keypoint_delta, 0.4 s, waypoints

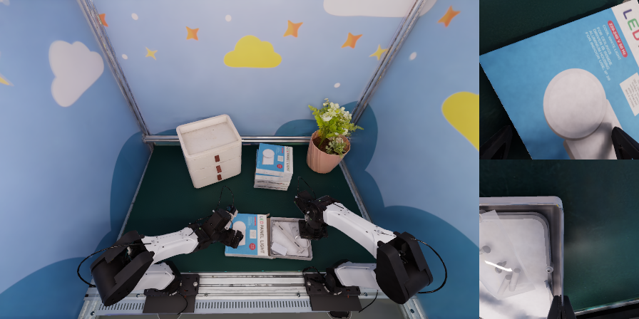R 304 833 289, 12 99 -5, 99 -12 -11, 2. L -21 860 318, 48 80 35, 82 -27 -51, 93. Camera 897, 1 76 65, 100 -1 0

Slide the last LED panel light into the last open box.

R499498502508500506499501507 L492513494486521488473510489
